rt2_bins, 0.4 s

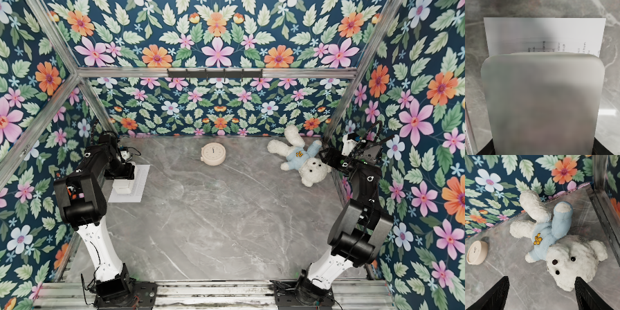R 454 -448 208, 77 23 -59, -11 -87 -48, 71. L 450 422 60, 17 4 -98, 2 -100 -3, 62. Camera -99 -50 935, 61 -1 -79, -1 -100 1

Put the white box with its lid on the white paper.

0 128 128 128 128 128 128 57 128 130 121 127 128 128 195
